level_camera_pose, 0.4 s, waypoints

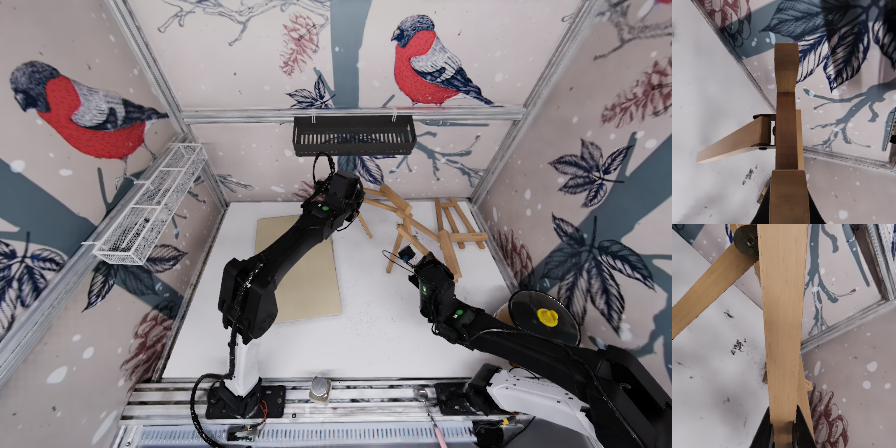R 271 612 382, 25 22 94, 64 -77 1, 13. L 60 540 562, 35 50 79, 40 -85 36, 13. Camera 797, -1 77 64, 100 1 0
R568653346525522594564423501013 L515635390535550579540415536013

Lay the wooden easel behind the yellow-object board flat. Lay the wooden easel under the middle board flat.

R565641362514527595497404527000 L523635408554516582486405528000
